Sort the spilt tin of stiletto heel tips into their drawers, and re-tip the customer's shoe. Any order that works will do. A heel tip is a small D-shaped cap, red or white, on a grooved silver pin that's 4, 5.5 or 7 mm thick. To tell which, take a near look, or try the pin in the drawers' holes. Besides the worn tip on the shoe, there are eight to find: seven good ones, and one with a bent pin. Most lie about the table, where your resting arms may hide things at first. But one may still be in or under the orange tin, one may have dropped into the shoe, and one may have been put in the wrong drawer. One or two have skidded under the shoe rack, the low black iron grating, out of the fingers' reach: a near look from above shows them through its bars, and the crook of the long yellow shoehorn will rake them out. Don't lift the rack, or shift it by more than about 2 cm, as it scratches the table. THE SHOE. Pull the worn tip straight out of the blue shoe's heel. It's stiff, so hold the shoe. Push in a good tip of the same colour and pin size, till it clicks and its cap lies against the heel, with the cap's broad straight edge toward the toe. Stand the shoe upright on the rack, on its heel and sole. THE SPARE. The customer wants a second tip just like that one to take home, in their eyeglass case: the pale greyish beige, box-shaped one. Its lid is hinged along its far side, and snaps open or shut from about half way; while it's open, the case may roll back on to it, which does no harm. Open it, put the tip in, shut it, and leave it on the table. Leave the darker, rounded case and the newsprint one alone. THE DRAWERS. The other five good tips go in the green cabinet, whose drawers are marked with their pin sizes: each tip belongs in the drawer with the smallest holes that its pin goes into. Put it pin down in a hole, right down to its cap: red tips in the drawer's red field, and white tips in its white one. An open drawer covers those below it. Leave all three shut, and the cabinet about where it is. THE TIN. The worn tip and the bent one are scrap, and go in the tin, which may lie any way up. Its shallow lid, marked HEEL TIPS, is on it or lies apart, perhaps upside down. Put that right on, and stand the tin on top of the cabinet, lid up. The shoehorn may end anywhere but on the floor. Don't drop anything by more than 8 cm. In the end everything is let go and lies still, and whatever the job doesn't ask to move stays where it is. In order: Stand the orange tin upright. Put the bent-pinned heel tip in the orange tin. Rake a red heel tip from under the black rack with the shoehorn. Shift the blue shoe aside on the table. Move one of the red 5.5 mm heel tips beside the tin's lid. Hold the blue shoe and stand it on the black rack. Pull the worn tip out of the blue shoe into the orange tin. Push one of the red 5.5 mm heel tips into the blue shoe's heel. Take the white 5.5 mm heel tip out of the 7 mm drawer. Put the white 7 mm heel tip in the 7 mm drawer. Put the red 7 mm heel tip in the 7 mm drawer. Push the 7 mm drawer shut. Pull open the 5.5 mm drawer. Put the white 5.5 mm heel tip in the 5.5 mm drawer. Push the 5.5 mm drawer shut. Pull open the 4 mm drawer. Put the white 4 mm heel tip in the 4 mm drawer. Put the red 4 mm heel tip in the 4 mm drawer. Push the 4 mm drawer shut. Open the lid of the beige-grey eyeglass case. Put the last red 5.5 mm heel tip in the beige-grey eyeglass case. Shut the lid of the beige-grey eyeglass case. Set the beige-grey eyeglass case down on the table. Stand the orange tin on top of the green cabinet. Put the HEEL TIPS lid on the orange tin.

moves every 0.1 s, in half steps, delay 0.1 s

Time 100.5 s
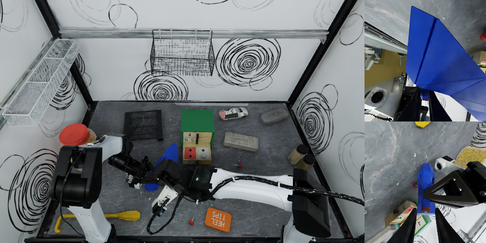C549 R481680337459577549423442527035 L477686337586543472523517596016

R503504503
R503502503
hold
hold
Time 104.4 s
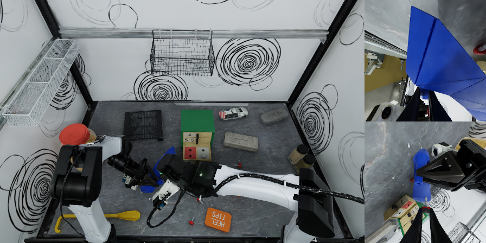C549 R483675341459574553426439529014 L474690336581550470524518595016

R498508499
R500506500
R500506500
R500506500
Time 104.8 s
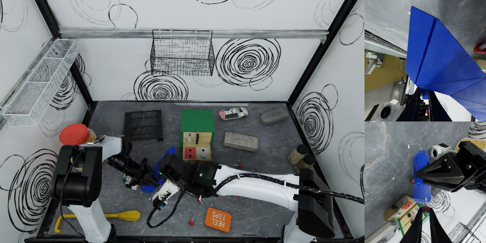C549 R483675340459574553426439529014 L474690336582549471524518596016

R500506500
R500506500
hold
hold
hold
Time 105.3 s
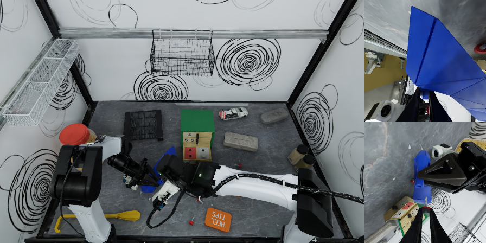C549 R483676340459575553426439529014 L474690336582549470524518595016

hold
R528492491492504498490
R553486482485510494490
R599482483466538501490
R633470489454564509490
R651472498447586516490
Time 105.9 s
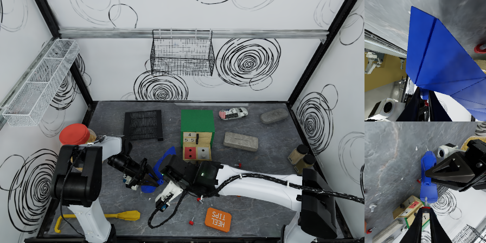C549 R489676338464580549428443540014 L474690336582549470524518595016

R654488501445596517490
R645510497444598515490
R640522493444596515490
R636530490444598515490
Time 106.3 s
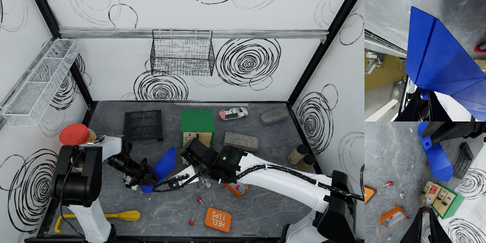C549 R508672342477587543462451579014 L474690336582549470524518595016

R633532489445598515490
R625534487447598516490
R620536487450598514490
R616542488454598516490
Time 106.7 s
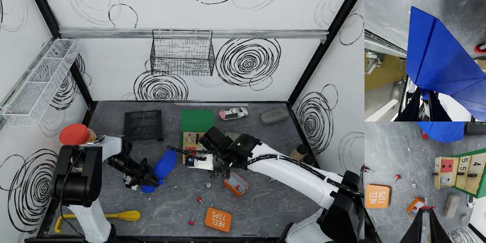C549 R527676345487595530511472595014 L474690336582549470524518595016

R611544491456598516490
R602552494463588514490
R592558498467580511490
R570562487474554505490
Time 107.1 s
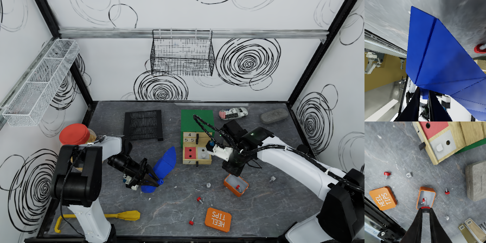C549 R546684349492599515562493578014 L474690336582549470524518595016

R551562482479532500490
R528544481485514500490
R515526484490506499490
R510512486494502500490
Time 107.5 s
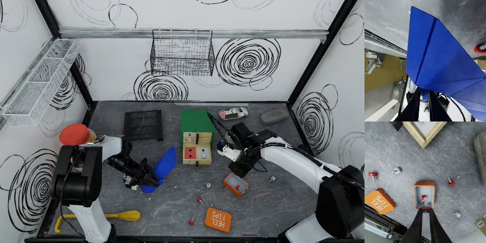C549 R551691348494599510571498570014 L474690336582549470524518595016

R510510486494502500490
R511510484492502500490
R511510483492502498490
R511508483492502498490
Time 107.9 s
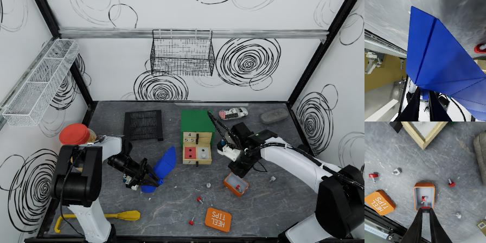C549 R551691348493599510572498570014 L474690336582549470524518595016

R508506486
R505502491
R504500495
hold
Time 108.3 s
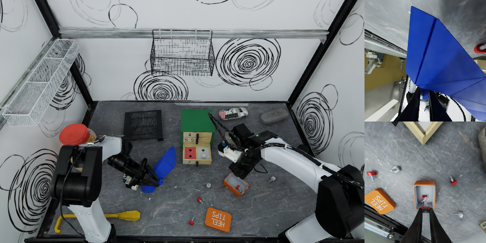C549 R552692347493599508572499569014 L474690336582549470524518595016

hold
hold
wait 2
R493518510505498504490
R484540518511496505490
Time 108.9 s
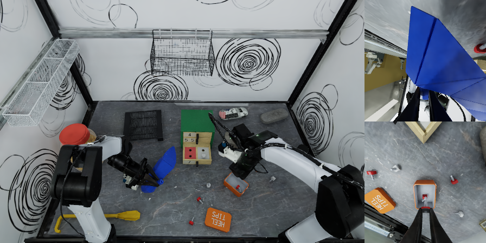C549 R552692347494600507572500569014 L474690336582549470524518595016

R487556517509496505490
R487560517509496505490
R489554516507498504490
R490550512506498502490
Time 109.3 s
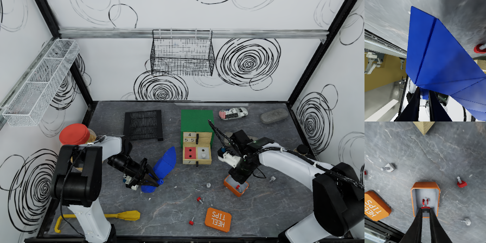C549 R553701345493600507572500569014 L474690336582549470524518595016

R491540508502496501490
R494534505500498500490
R494522505
R494512505
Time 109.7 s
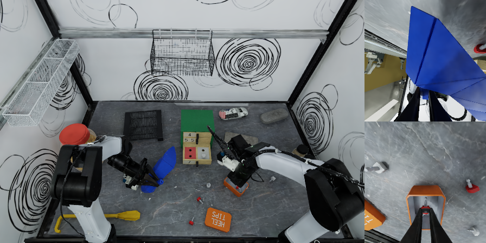C549 R553707345494600506572500569014 L474690336582549470524518595016

R492506506
R494504507
R494504505
R494504505
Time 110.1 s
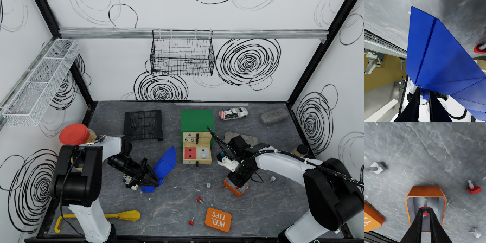C549 R553707345493600507572500569014 L474690336582549470524518595016

R495504503
R497504503
hold
hold
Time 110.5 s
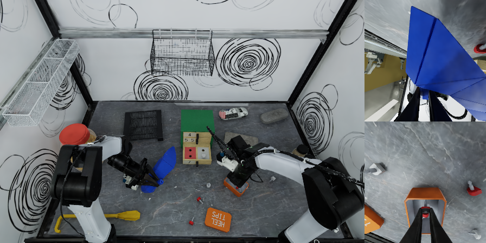C549 R553708346493600507572500569014 L474690336582549470524518595016

hold
hold
R498500499500498500514
R498500499500498500513
R498500499500498500511
